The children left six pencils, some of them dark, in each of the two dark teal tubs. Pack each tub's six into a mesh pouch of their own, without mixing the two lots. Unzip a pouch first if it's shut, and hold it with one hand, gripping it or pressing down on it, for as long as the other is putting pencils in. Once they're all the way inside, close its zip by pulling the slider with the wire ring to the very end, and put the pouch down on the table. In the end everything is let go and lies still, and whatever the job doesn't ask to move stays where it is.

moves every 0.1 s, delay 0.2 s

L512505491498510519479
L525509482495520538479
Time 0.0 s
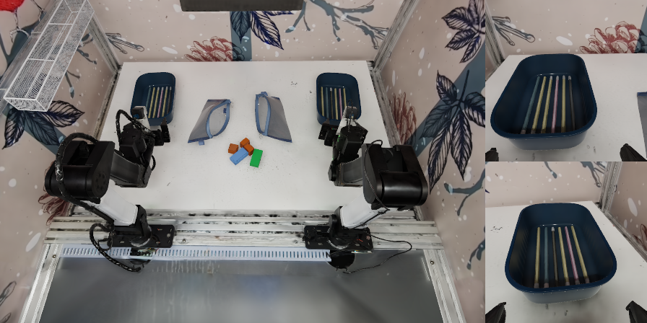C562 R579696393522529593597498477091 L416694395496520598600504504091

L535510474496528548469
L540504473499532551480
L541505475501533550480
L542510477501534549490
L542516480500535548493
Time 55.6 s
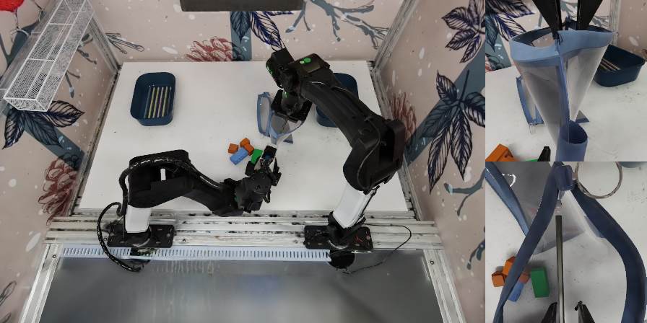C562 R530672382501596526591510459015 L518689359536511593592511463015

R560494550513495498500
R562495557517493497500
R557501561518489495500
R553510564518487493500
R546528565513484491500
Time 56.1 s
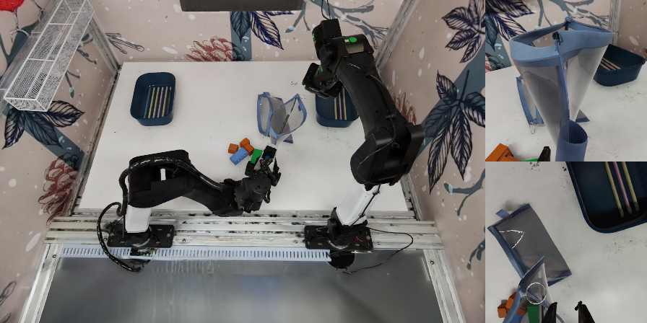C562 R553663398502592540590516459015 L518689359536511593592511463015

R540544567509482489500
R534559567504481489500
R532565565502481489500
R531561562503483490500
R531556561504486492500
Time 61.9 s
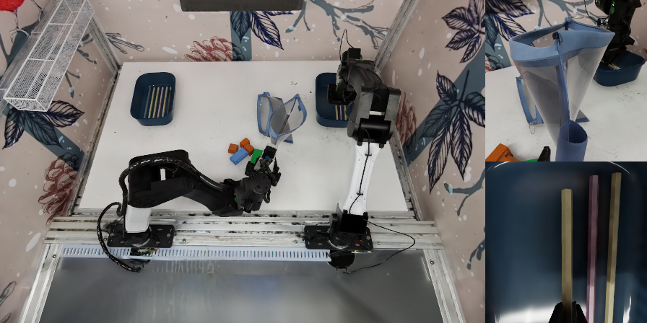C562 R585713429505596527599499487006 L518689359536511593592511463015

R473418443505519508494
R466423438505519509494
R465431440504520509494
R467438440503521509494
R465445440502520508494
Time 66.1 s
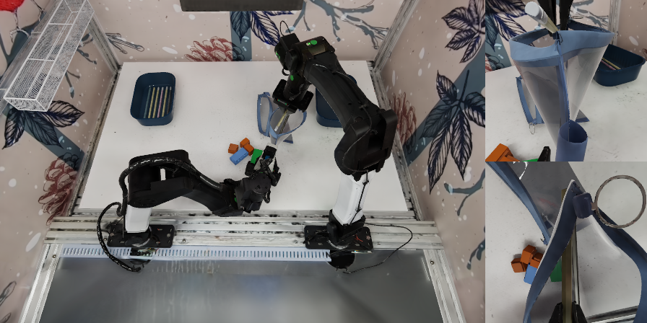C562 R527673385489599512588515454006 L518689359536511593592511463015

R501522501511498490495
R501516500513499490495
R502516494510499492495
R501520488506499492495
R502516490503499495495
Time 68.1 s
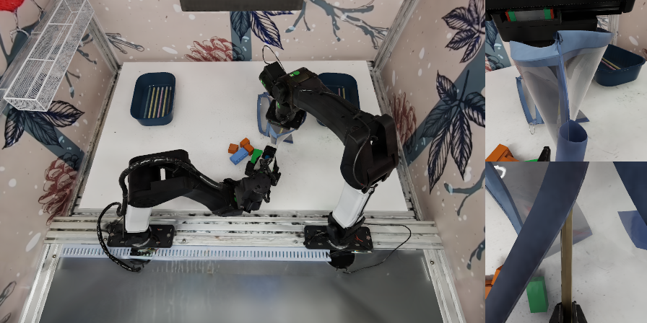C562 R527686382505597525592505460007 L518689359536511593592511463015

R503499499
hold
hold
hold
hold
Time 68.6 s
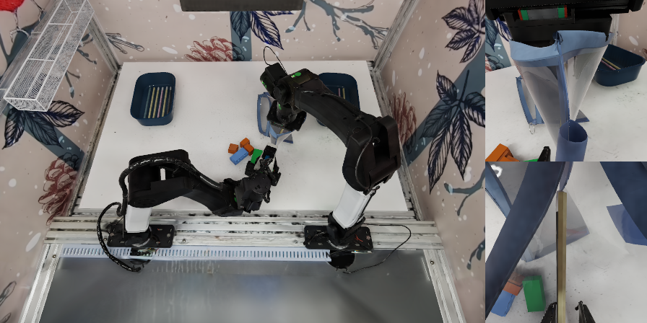C562 R528686381505597525592505460015 L518689359536511593592511463015

R505483491494500502500
R509465482488502504500
R506442496494500508500
R498430514502497511500
R509439532511495509500
R523454543515494506500
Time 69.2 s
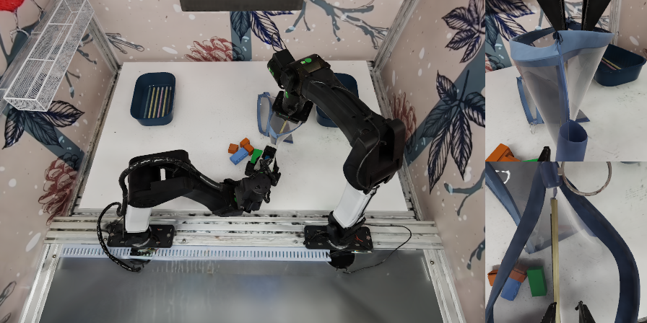C562 R530672381501597524591509459015 L518689359535511593592511464015

R540476551516494501500
R547483558519492498500
R547496562518490496500
R546510562516488493500
R543529559511486491500 L501500501503501499490
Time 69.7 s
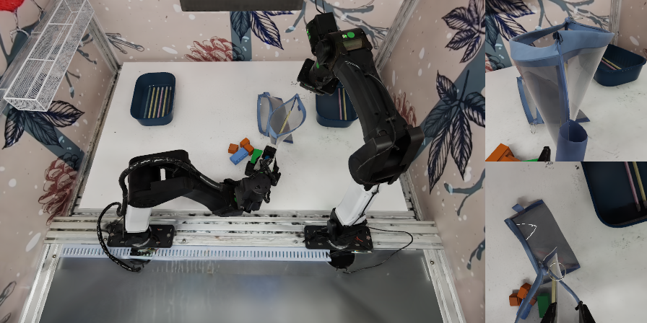C562 R548657397499591542591519462015 L518689359535511593592511464015

R540542560507485489500 L502500501507501499490
R537552561505485488500 L502501500507501500490
R536556561504485488500 L500508500505501502490
R537556558503485489500 L499511500502501504490
R539553558504486489500 L499512500501500504490
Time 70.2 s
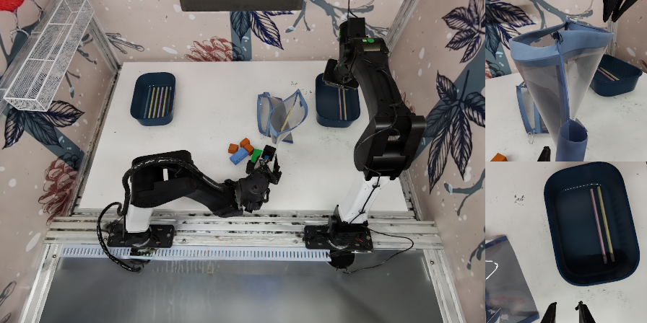C562 R570671412507589546596506472015 L518686359536504593593509463015

R538551556504488490500 L499513500500500504490
R536550554505490492500 L499514500500500504490
R524541542504493495500 L499513500500500504490
R513533532504495497500 L499510500500500503490
R503515524505496499500 L499505500
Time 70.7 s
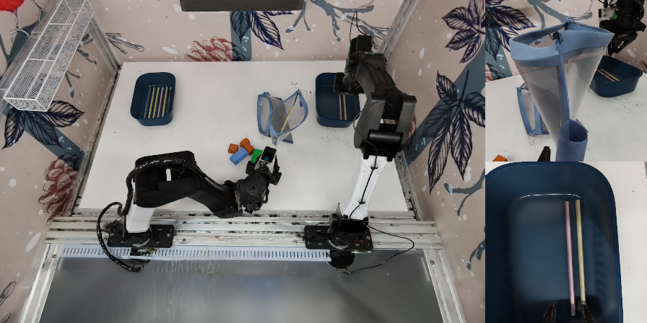C562 R588696425513590541598493483015 L518687359536503593593510464015

R499505520506497500500
R497502517505497501500
R496503515504498501500
R496504514504498501500
R496504514504499502500
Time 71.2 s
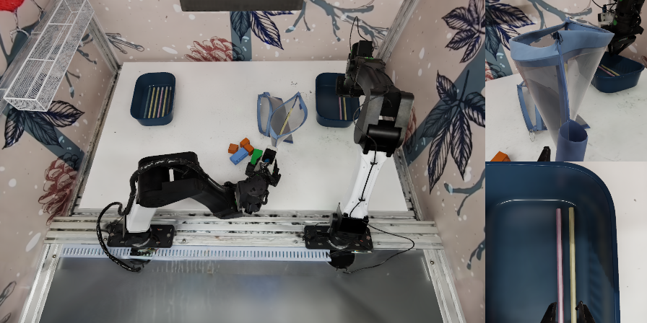C562 R591701429514589542599491486015 L518688359536504593592512463015

R497504512503499502500
R497503508
R497499506
R498496504
R499497502
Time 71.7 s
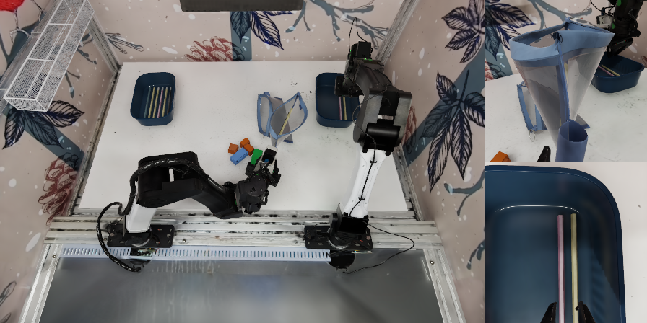C562 R591703431514589544599491487015 L518688359536504593592512463015

hold
R500501498
R500501498
R500501498
R500501498
R500501498
R500502498
R500501498
R500501498
R500501498
R499516498497500500500
R498530497494501501500
R499541497492501501500
R499547497491501501500
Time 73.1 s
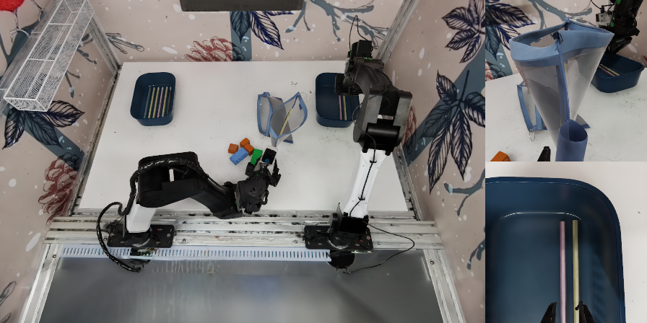C562 R591703432513588545599492487016 L518688359536504593592512463015

R499540498492501501500
R499531500495501500500
R499520503497501500500
R500512505
R500505506
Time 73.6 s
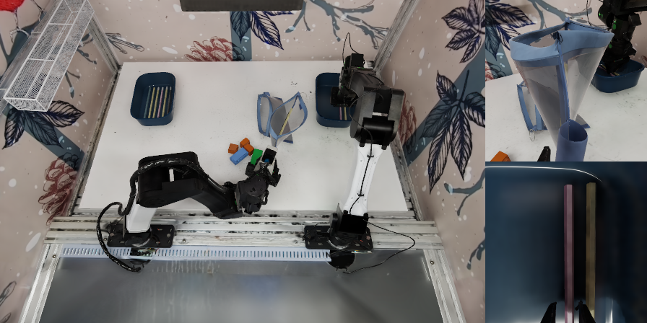C562 R590719430511593534599493488016 L518688359536504593592512463015

R500503505
R500502504
R500502504
R500502504
R500502504
R500502503
R499502502
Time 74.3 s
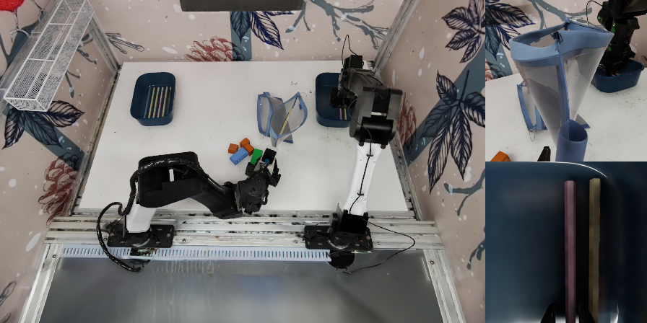C562 R590721430511593534599493487016 L518688359536504593592512463015

R499503501
R499502500
R498502500
R498502499
R499502499
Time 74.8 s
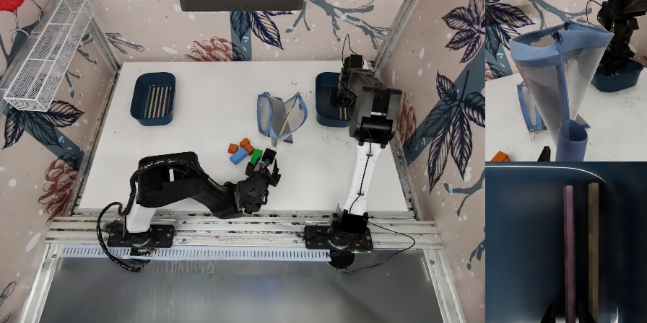C562 R591721431511593535599493487016 L518688359536504593592512463015

R499502499
R499502499
R499502499
R499502499
R499502499499499500484
R500502499499500500484
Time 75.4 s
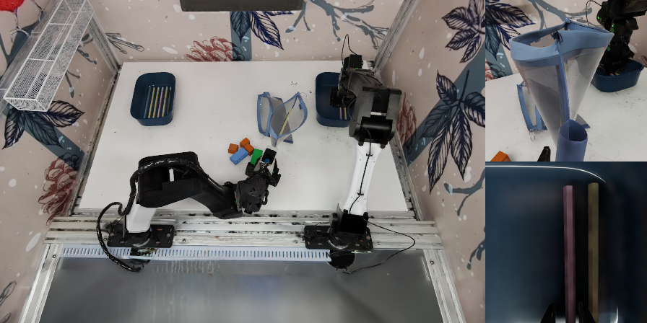C562 R591721431512593534599492487016 L518688359536504593592512463015

R501502498499500500494
R502502497499500500494
R502502497499500500494
R500483487494501501494
R499464476489501502494
R499435484494505503494
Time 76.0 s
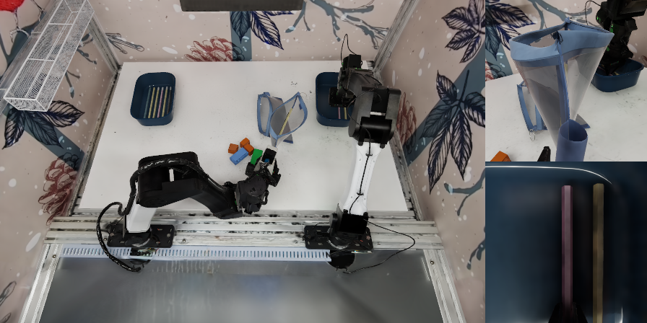C562 R590721432512593535599492487006 L518688359536504593592512463015

R499411498504508503494
R489408481507513505494
R478412457506516507494
R469416435504518509494
R465418431505519509494
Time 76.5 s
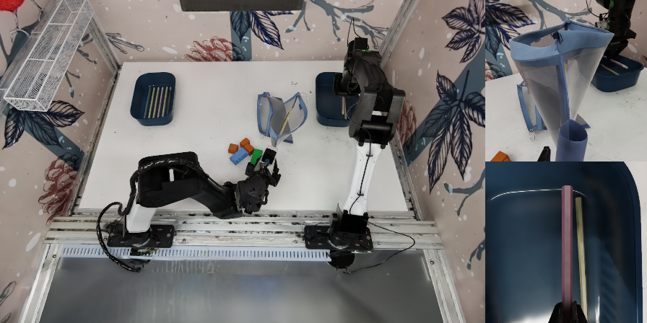C562 R589703429511595531598495480007 L518688359536504593592512463015

R466424432506520510494
R469431432505521510494
R466439433504520509494
R462444433503519509494
R453454435501515508494
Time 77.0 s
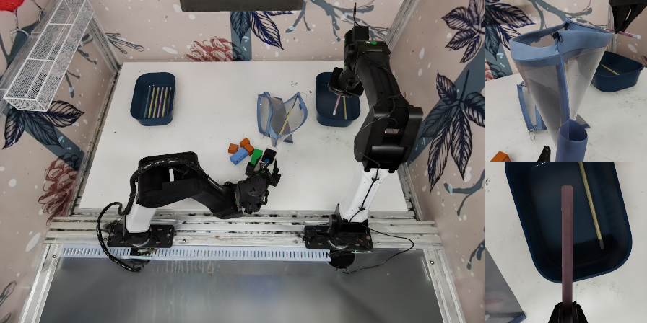C562 R574677407508594534592507460007 L518688359536504593592512463015

R448462436500512508494
R444474440497509508494
R442482442496506507494
R442488447495504506494
R443489451495501505494
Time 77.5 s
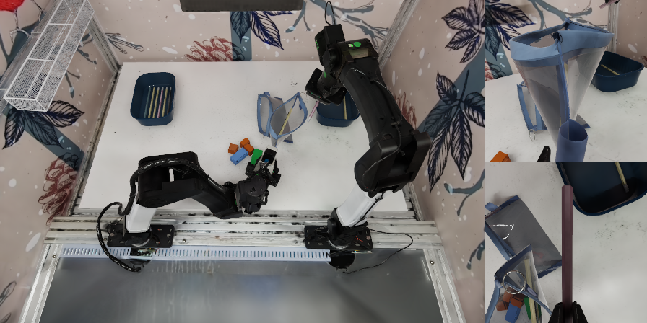C562 R549663388501594534586516452007 L518688359536504593592512463015

R453487460497500504494
R461486469499499504494
R481489481
R495492489
R505491494501503501494
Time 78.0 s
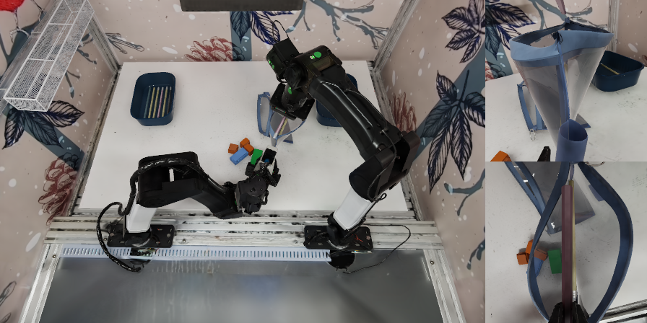C562 R524662374494596527589518457007 L518689359536504593592512464015

R506490496502503500494
R506490496
R506490496
R505491497
R504491498
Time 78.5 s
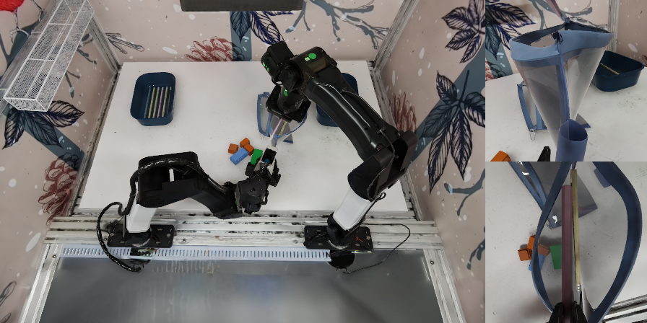C562 R523662372494596526587517455007 L518689359536504593592512464015

R503492498
R502492498
R501495498
R500497499
hold
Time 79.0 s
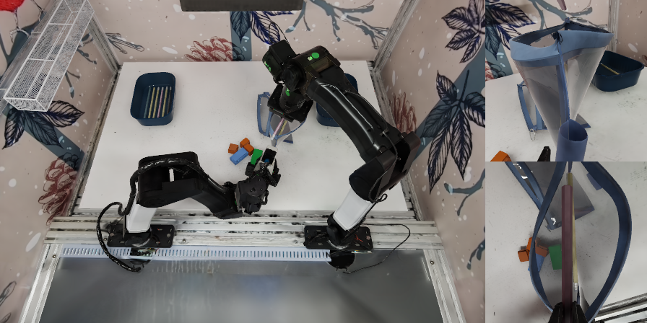C562 R524660372495596528587518454007 L518689359536504593592512464015

R499502500
R499502501
R499502501
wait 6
R498515504493496504494
R497528508486493507494
R500535517484493506494
R504538525484494504494
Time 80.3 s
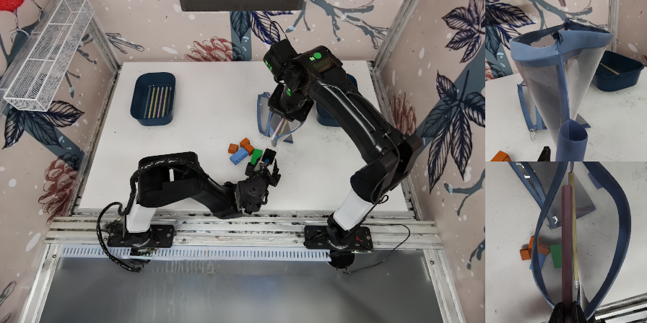C562 R524660372493596527587519455007 L518689359536504593592512464015

R503531530491495502494
R503520533498496501494
R501512529505497499494
R500511523509498497494
R500515513510498494494
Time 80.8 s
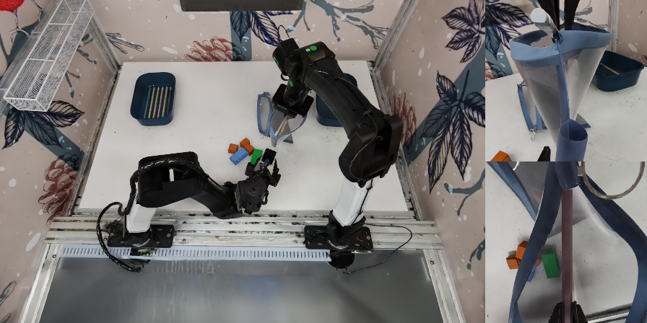C562 R527672381491599513588514454007 L518689359536504593592512464015

R502519505510498491494
R501516501512499490494
R501511500514500492494
R501511496512499493494
R501513492509499493494
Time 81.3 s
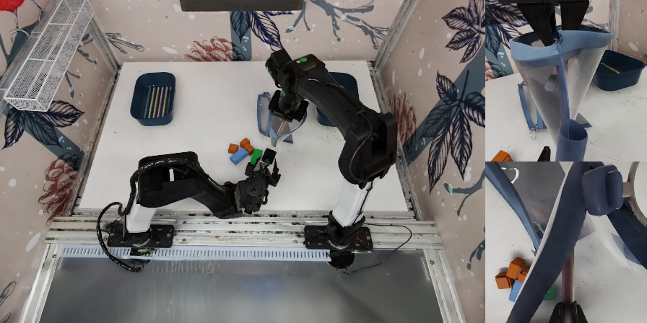C562 R527681383500598521591509459007 L518689360536504593592513464015

R501507495506500496494
R502502499504501498494
R504498501503502499494
R504497501503501500494
R504497500
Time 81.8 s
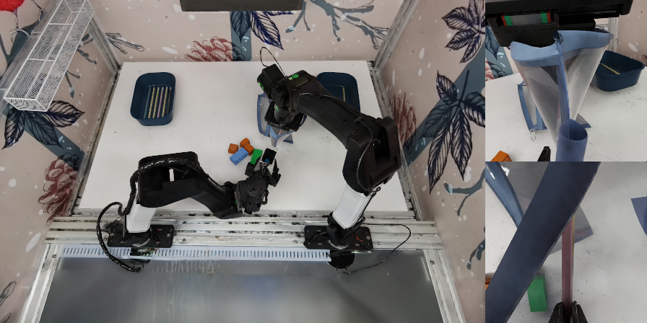C562 R526685381506596528592506462007 L518689359536504593592512464015

R503498499
R503498499
R503499499
R502500499
R502500499
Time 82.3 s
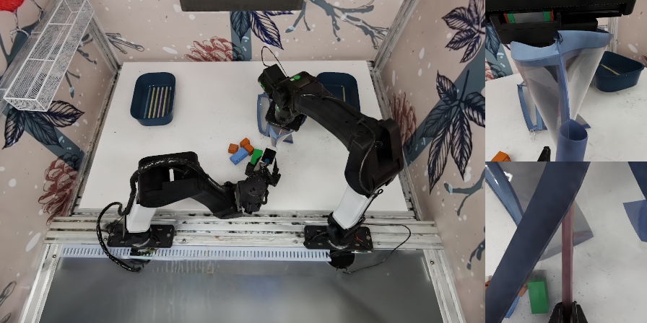C562 R526684381505595530592507461007 L518689359536504593592512464015

R502501499
R502501499
R502501499
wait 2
R504501498499500499514
R506501498499500499505
R505501498499500499507
R502500498
hold
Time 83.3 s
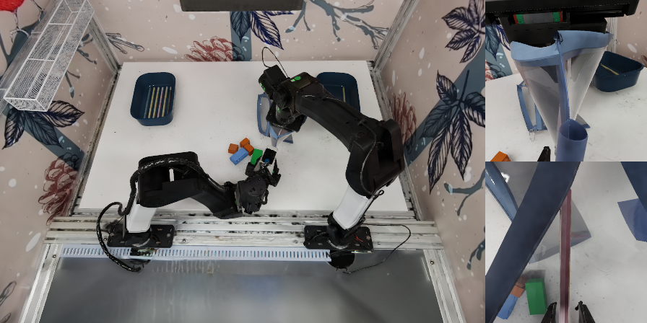C562 R527684381506595530592506461014 L518689359537504593592512463015

hold
hold
hold
R505483490494500503500
R509466480488500505500
R506442496495498508500
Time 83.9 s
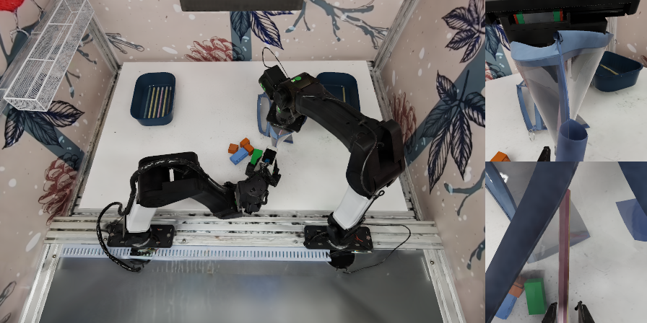C562 R528684380507595530592506461015 L518689359537504593592512463015

R500427515505495512500
R515442534511494508500
R533464545513495503500
R549484552513495498500
R550488559515494496500
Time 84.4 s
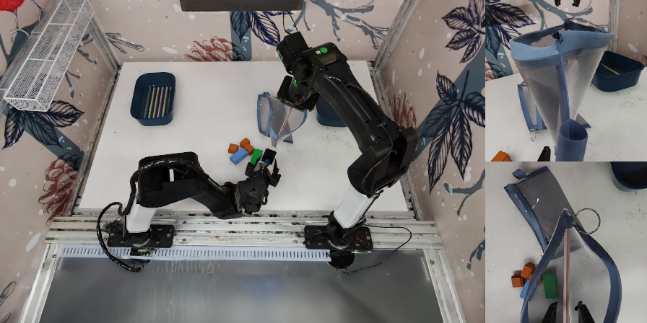C562 R534662386499593535591516461015 L518689359536504593592512464015

R548494564517491495500
R547502568516489493500
R546519569512487491500
R545535567508486489500
R541548563504484488500
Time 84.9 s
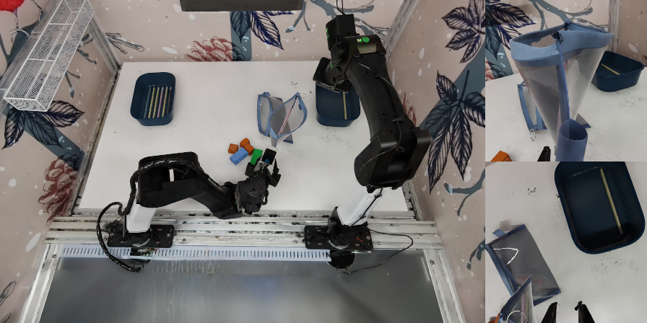C562 R561659402507587548592513462015 L518689359536504593592512464015

R539553560502483487500
R537554559501483487500
R537556557501484488500
R536555555502487490500
R535550555503489491500
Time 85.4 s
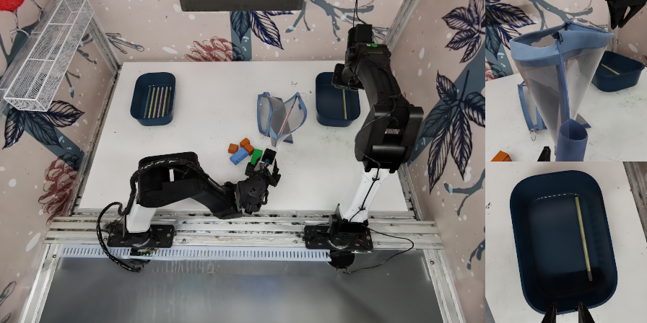C562 R582680418516588545597496474015 L518689359536504593592512464015

R524540544504492494500
R514531533504493497500
R504516523505495498500
R500507519506496500500
R498506517505498500500
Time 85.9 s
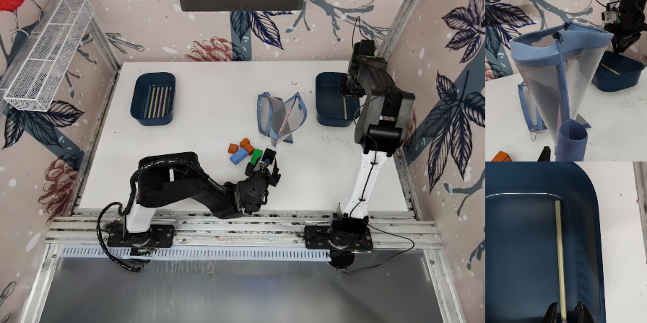C562 R594700427519590540598486484015 L518689359536504593592512464015

R498507514504498501500
R498508512503498501500
R498509512503498501500
R498509510
R498507507
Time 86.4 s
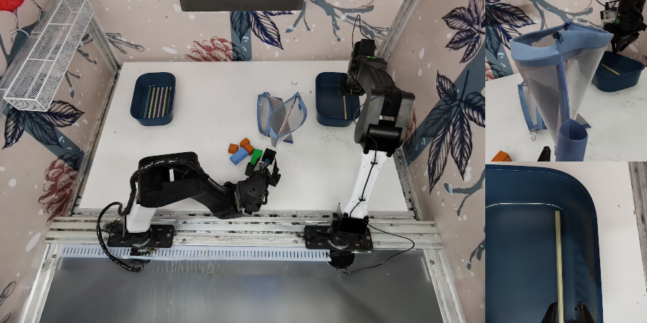C562 R595700430520588543598485485015 L518689359536504593592512464015

R498503504
R498499502
R498498501
hold
hold
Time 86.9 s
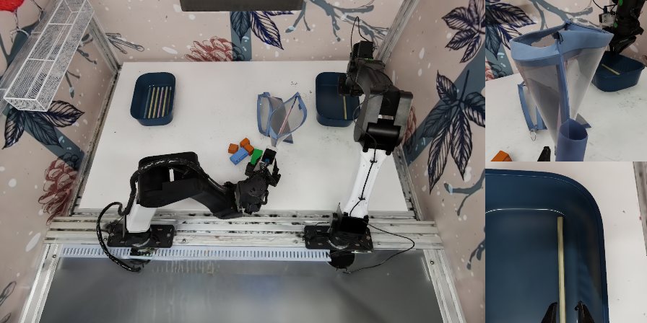C562 R595702432519587545598486486015 L518689359536504593592512464015

hold
R501513500497500501500
R502527501494500501500
R502538501492500501500
R503542501491500501500
R503532501493500501500
R503522503496500500500
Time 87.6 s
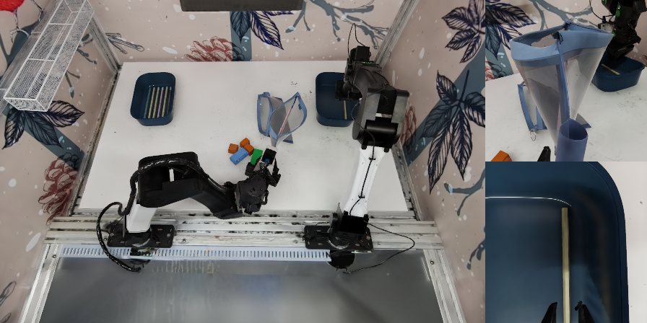C562 R594712432517590539598487487015 L518689359536504593592512464015

R503513503497500500500
R503510503
R503508502
R503507499
R503507499
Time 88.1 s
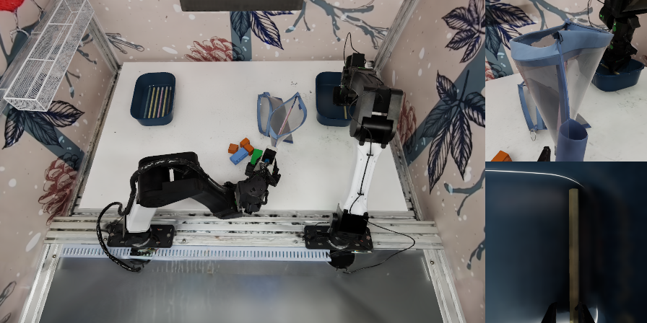C562 R594720432517592535598487488015 L518689359536504593592512464015

R503507499
R503507499
R503507499
R503507498
R502507497
R501507497
R501507497
R501506496
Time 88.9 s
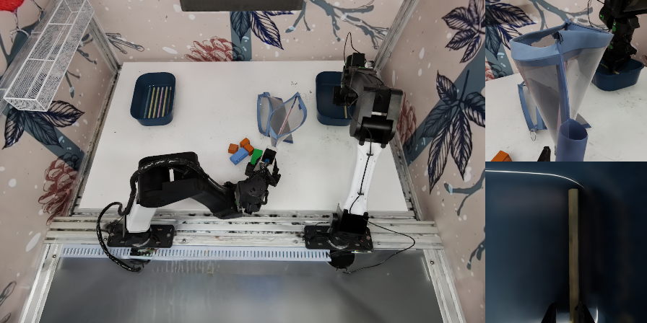C562 R595720433517592535598487488015 L518689359536504593592512464015

R500506496
R500506495
R500506495497501500485
R500506495497501500485
R496506496497500502500
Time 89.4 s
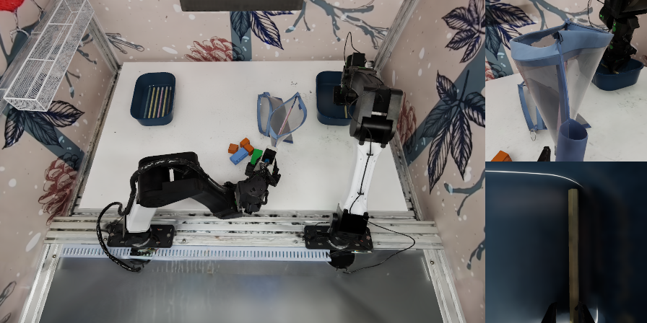C562 R596720433518592535598486488009 L518689359536504593592512464015

R495507494497499501500
R495507494497499501500
R495507494497499501500
R494487483491500502500
R492468473486501503500
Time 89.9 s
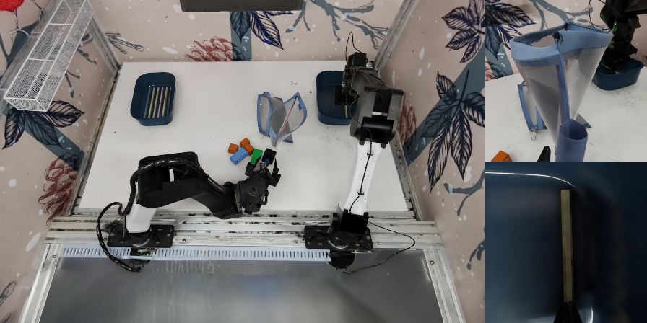C562 R596720434518592536598486487000 L518689359536504593592512464015

R491438483492504504500
R491409500504507504500
R480401491511512506500
R468407470511515508500
R455413446508517511500
